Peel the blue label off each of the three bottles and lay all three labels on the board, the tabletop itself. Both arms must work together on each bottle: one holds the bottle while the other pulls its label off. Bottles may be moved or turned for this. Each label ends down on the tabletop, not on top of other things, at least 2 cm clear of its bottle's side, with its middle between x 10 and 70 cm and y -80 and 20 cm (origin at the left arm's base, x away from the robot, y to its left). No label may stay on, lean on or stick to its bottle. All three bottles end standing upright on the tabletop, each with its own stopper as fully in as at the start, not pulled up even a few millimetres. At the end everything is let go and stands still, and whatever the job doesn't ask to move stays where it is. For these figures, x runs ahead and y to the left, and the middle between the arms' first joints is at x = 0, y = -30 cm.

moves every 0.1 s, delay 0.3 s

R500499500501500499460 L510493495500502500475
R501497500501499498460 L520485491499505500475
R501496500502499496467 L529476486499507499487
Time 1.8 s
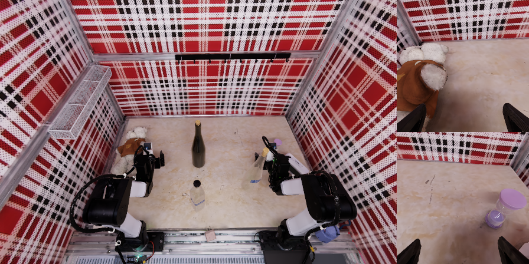C550 R586699383501539592600494501095 L434695384491534594600507507095

R501494500503498495487 L532472484499507499500
R501492500504498495494 L532476483497507499500
R501492500504498496500 L522487487496504499500
R502489501505499496500 L521484489496504499500
R502487501506499496500 L523480489496504499500
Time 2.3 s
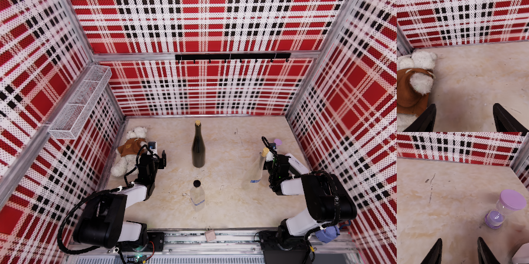C550 R586699383501540592600491503044 L446686379501533594600507496070

R503486501507499495500 L530471487498506499500
R503486501506499496500 L522474491499504499500
R503485502507499496500 L521477491498503500500
R502484502507499496500 L523479490496504500500
R502483502508498495500 L530472487497506500500
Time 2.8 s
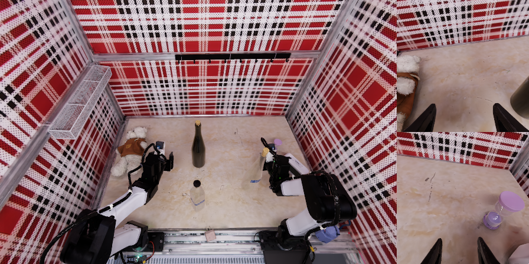C550 R586699382501538592599486504044 L457679374512536593599506485070

R502485502507499496500 L522473490499504499500
R502484502507499496500 L521474490499503499500
R501484502507498496500 L523476490497504500500
R502484501507498495500 L530471488498506499500
R502485501507498496500 L522472492499504499500
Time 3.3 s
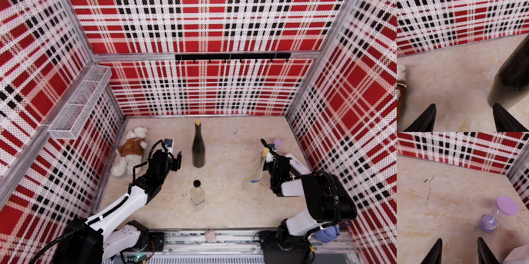C550 R587697383502535594598482505044 L468672370519539590597506477070

R501484501507498496500 L521474492498503499500
R500483501507498496500 L523474492497504500500
R500482501507498495500 L530470491497506500500
R500483501507498496500 L523477494498504500500
R501484501507498496500 L523481493497504501500
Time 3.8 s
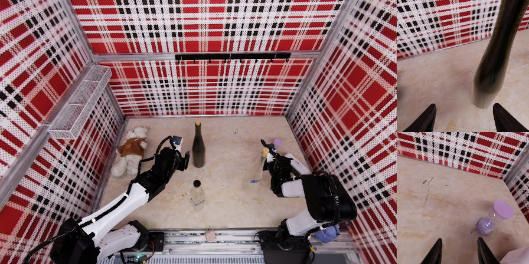C550 R587696383502533594597477506044 L480663366528542586594505467070

R501484501507498496500 L525483491497504501500
R501484501507498495500 L533477490497506501500
R500485501507498496500 L524479493498504500500
R500484501507498496500 L524481492498504500500
R501484500507498496500 L527484489498505500500
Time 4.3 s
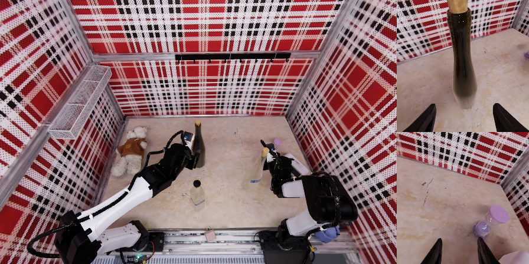C550 R588694383502530595596472507044 L493655362537545581590504457070

R501484500507498495500 L535483485498507500500
R501485500507499496500 L527485489499504499500
R500484501507498496500 L525486488500503499500
R500483501507498496500 L528486487500504499500
R501483501507498495500 L535484484500505499500
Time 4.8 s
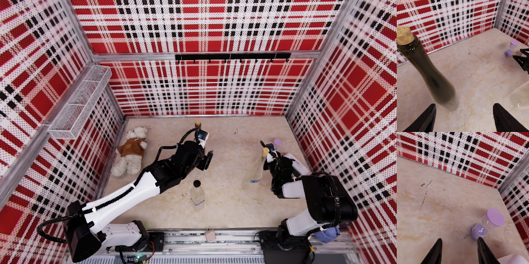C550 R588693383502527596594467507044 L506649357545547576585504447070

R501484500507499496500 L527485489500503498500
R501484500507499496500 L526487488501503498500
R500483500507499496500 L528488486501503498500
R501483500508498495500 L536487482501505498500
R501484500507499496500 L528487487501504498500
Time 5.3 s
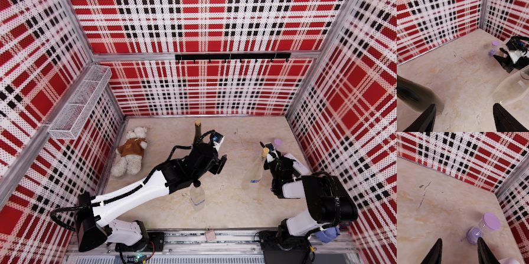C550 R588691383502524597592462507044 L518646351551547571580503440070

R501484500507499496500 L526488488501503498500
R500484500507499496500 L528488486501503498500
R501484500507499495500 L535488482501504497500
R501485500507499496500 L529490485501504498500
R501485500506499496500 L523492489501502498500
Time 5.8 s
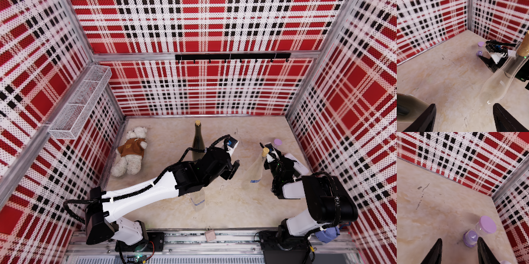C550 R588689383502521598590458507044 L531644344558547567575503433070

R501486500506499497500 L519490492501501497500
R501487499506499497500 L519489491501501497500
R500487499506499497500 L517490492501501497500
R500488499505499498500 L515490494501500497500
R500489500505499498500 L512491496
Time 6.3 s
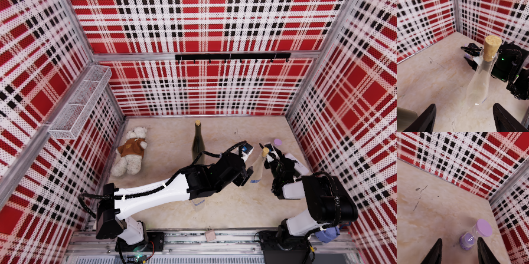C550 R589687383503518598588454506044 L541644338563547562569503428070

R500489500505499498500 L511490497501500497500
R500489500505499498500 L510490497501500497500
R500490499504499499500 L510490497501500497500
R500492499503499499500 L511490496501500497500
R500493499 L509491497
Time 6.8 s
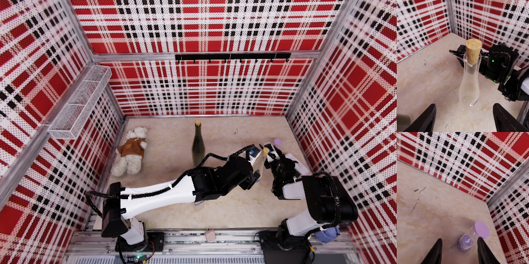C550 R589686383503516599587451505044 L546644335564547561568503427070

R500493500 L506491499
R500494500 L503491501501499497500
R500496500 L503490502501499497500
R500498500 L503490502501499497500
L503490502501499497500
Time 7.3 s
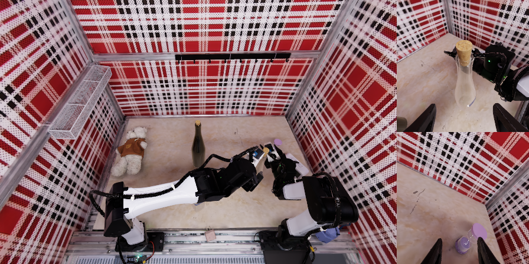C550 R589685383502514599587451505044 L548644334565547560567503425070

L502492502501499497500
L502495501
L501497501
hold
hold
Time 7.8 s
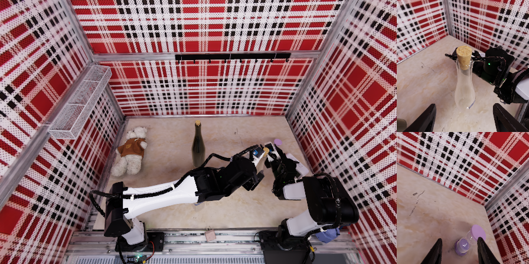C550 R589684383502513599587450505044 L548642334566545561567502426070

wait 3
L507504505
L513507511
L520512518
L522515521
L520513522
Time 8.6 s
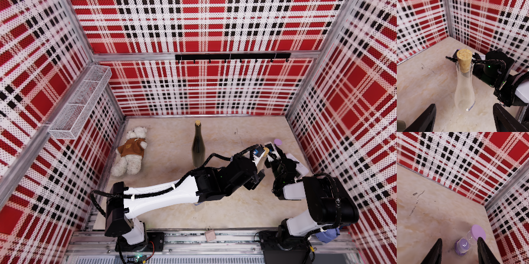C550 R589684383502513599587450505044 L550642335566544561567501426070

L512506516
L510503512
L509501510
L510502511
L509506511
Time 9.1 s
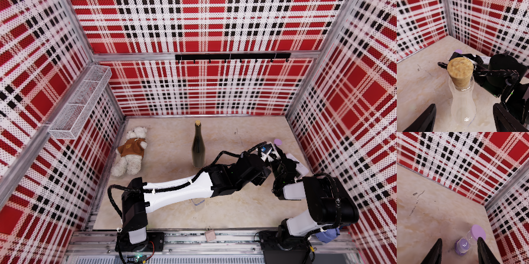C550 R589684383502513599587450505044 L558648341565545561568501427070

L507507510
L506506509
L506504509
L506504509
L505504508
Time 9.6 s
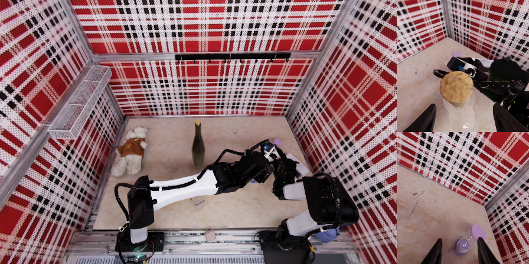C550 R589684383502513599587450505044 L561649344566544561568500427070

L502503506
L500502505
L500501504
L500501504
L500501504
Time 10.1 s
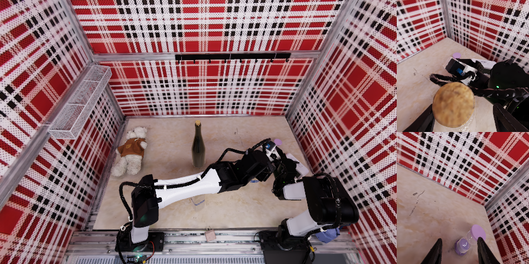C550 R589684383502513599587450505044 L563650345566544561568500427070

L499502503
L500502502
hold
hold
hold
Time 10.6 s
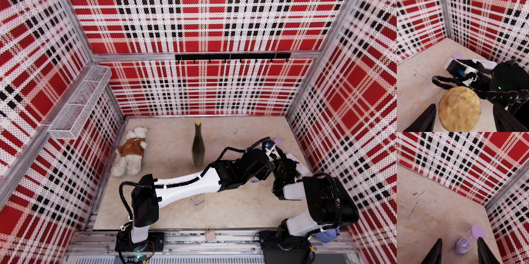C550 R589684383502513599587450505044 L563650347566544561567501426070

hold
hold
L499500500501499499460
L499500500501499499460
L499501500500499500460
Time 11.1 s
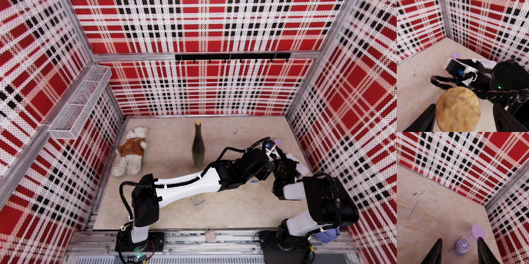C550 R589684383502513599587450505044 L563650347566544560567501426070

L499503499500500501469
L498503499500500501472
L498503499500500501472
L498503499500500501472
L500488500502499496490
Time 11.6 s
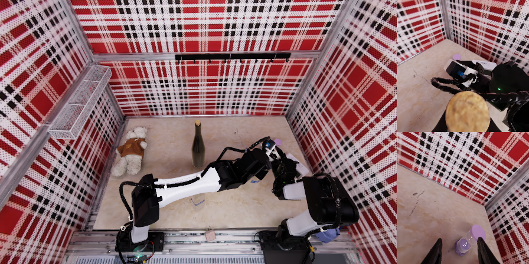C550 R589684383502513599587450505044 L564650347567543561567501426029

L501472501504499491490
L501473501504499492490
L500458503505499489490
L499443504506498486490
L498432505507498484490
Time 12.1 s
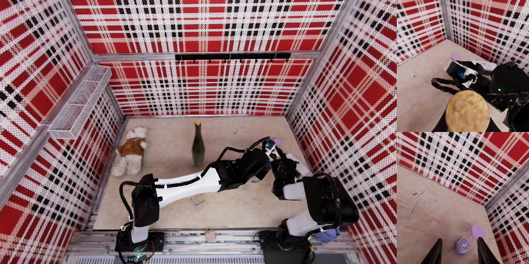C550 R589684383502513599587450505044 L564650347567543561567500426029

L493425516507496484490
L494426516507496484490
L496430515507497483490
L493432521507496484490
L490440529507495485490
L486441540508493485490
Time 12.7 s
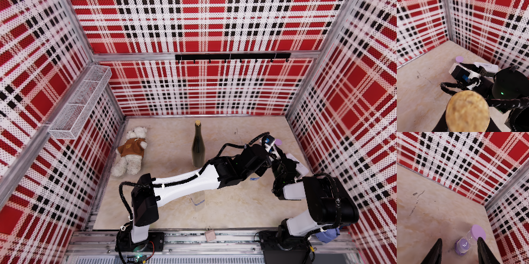C550 R589684383502513599587450505044 L562644350566542563569500428029

L489443533508494485490
L489444533508495485490
L490443533509495485490
L494442524509497484490
R497500496501499496500 L493441528509497484490
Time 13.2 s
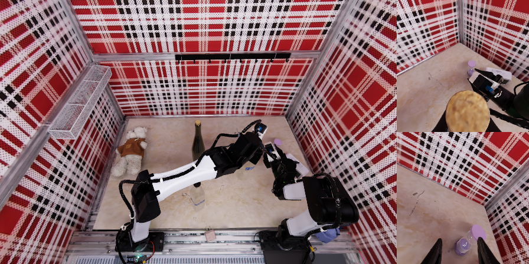C550 R589684383502513599587450505044 L556643363560543568575501433029

R493500492501499491500 L490440534510496484490
R493500493501499492500 L493440528510497484490
R487497490502498486500 L490440532510495485490
R482493486504497481500 L490440534511495485490
R484493488504497484500 L495440525511497485490
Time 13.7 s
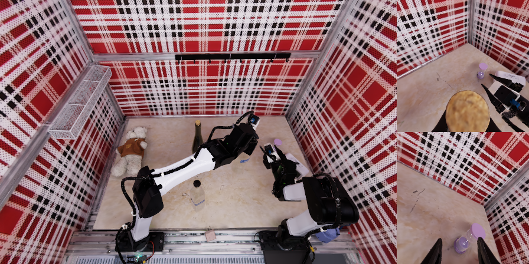C550 R588686381502514599584447506044 L551644374556543571578501438029

R483490488505498481500 L491443529511496485490
R481489488506499479500 L489445533511496486490
R472490485506498475500 L492456533511496485490
R470491486506498473500 L493467530512496486490
R470490488507500472500 L498480518509498490490
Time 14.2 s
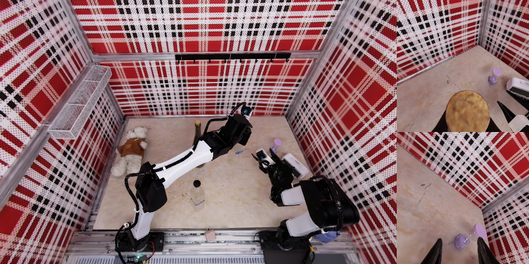C550 R581686377498513599571430510044 L547644385551543574582501443029

R470490489507501472500 L504489508506500493490
R483493493506503480500 L507479504506501492490
R482496495505503479500 L506491502503502496490
R476496495505503478500 L506506500499502500490
R463495495505501476500 L506505499
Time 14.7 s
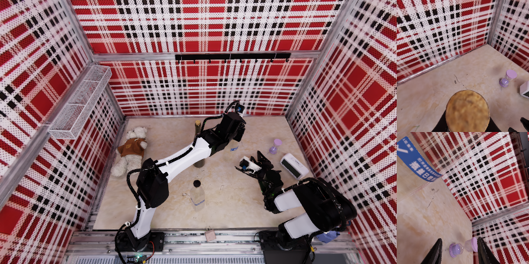C550 R565685372493508599544411510044 L543650392548544576584501446029

R464492498506502478500 L506505500
R473489502507504482500 L505505500
R480490502506505485500 L505505500
R484491502505504488500 L505505500
R485492502504503490500 L505505500
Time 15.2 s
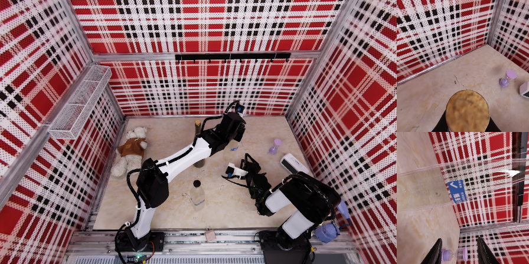C550 R552686370492506600518402507044 L543650392548544576584501446029

R487494502503502492500 L505505500
R488495502503502493500 L505505500
R488495501503501495500 L504505499
R488495501502501495500 L503505499
R488494501502501496500 L501505499
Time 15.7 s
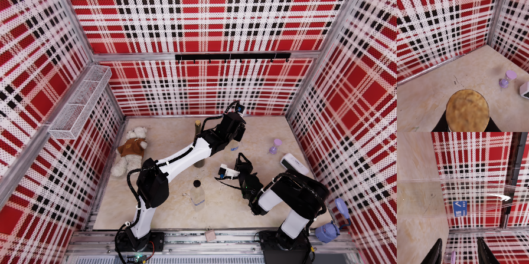C550 R546685370495504600505400504044 L544649392548543576584501446029

R488495501502501496500 L501505499
R491497501501501497500 L501505498
R494499501 L501504498
R496498501 L500505498
R495497501 L500504499
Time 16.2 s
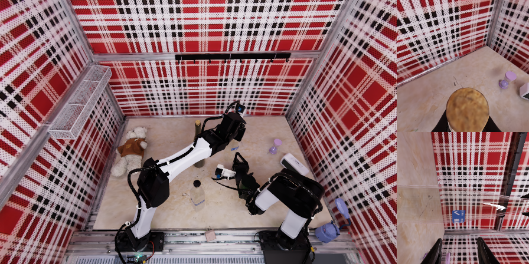C550 R543684370495502600499400502044 L544649392549542576584501446029

R495497501 L499504498
R494497501 L499504498
R495499501 L499504498
R498501501 L499504499
R500502500 L498504499
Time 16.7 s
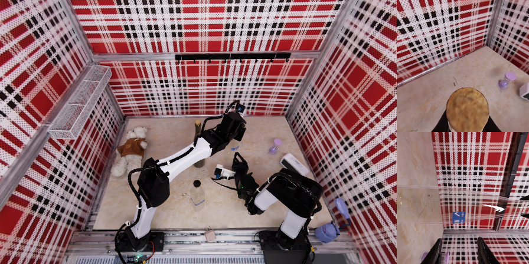C550 R542683370495501600499400501044 L544649392549542576584501445029

L498504499
L499504499
L499504499
L499504499
L499504499
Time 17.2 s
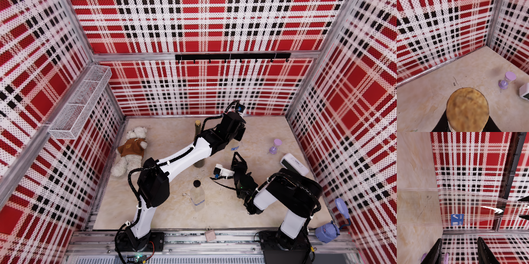C550 R542684370496501600499400501044 L544649393549542576584501445029

L499504499
L499504499
L499504499
R498500505 L499503499
R497500509 L499503499
R495501516 L499502500
R496504519 L499502500
R497505519 L499502500
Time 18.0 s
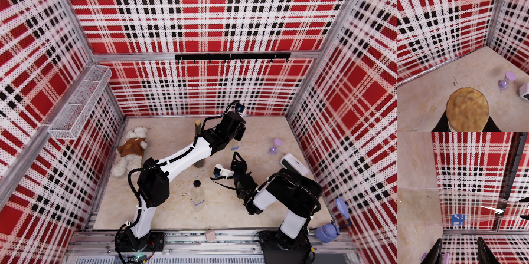C550 R541683371496501600499400501044 L544649393549542576584501446029

R499505513 L499502499
R498504510 L500502499
R499504510 L499502499
R499504512 L499502500
R499504512 L499502500
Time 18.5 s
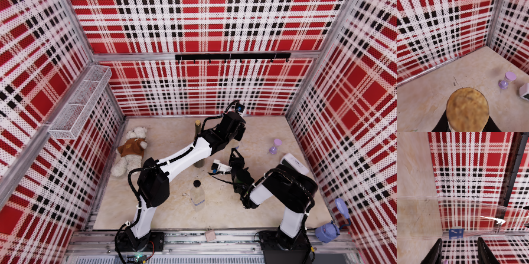C550 R540683376496501600499400501044 L544649393549542576584501446029

R499505511 L500502499
R499505511 L500502499
R500505508
R500504506
R500504504
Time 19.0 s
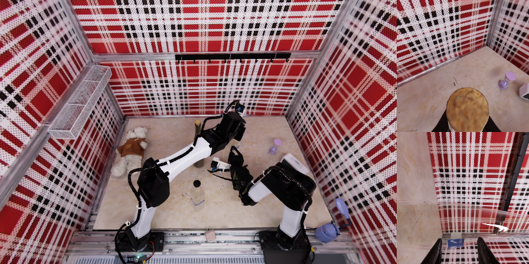C550 R539684380496501600499400501044 L544649393549542576584501446029

R501504504
R501503504
R501504504
R500503504
R501503503
R501501502 L501502499
L501502498
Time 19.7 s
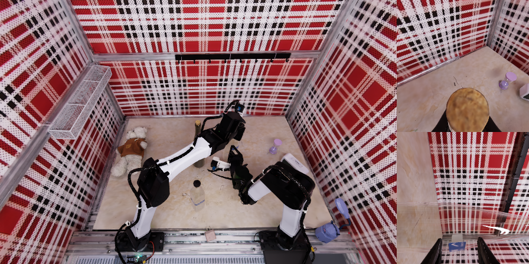C550 R539684380495502600499400502044 L544650393549542576584500446029

L501502498
L501501498
L501501498
L501501498
R501499500501500500495 L501501498
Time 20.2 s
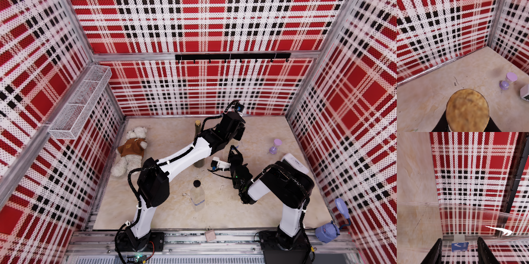C550 R539685381495502600498400502044 L544650393548542577584500447029

R501499500501500500495 L501501498
R500498500501500500490 L501501498
R501497500501500501490 L501501498
R500495500501500501490 L501501499
R500494500502500501490 L501501499
R500494500502500501490 L501501499
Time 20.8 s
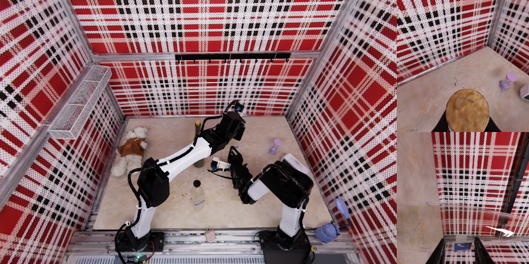C550 R539686381495503600497400503031 L544650393548542577584501446029

R500495500502500501490
R500497500501500501490
R500497499501500501491
R500497499501500501495
R500497499501500501495
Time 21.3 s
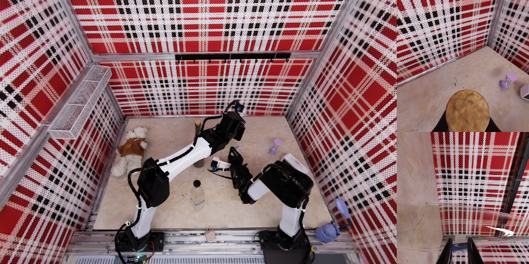C550 R539685381495502600498400502019 L544650393549542577584501446029

R502497497501496501495
R504497496501492501505
R507497492500488501500
R508497489500485501500
R509498486500484501500
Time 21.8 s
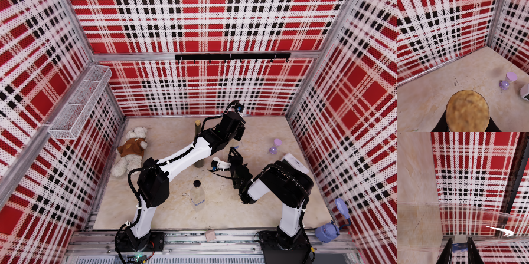C550 R540685381493502600498400502019 L544650393549542577584501446029

R508498484501485501500
R504499480500487501500
R499501477499488500500
R498501477499491500500
R499502483499494500500
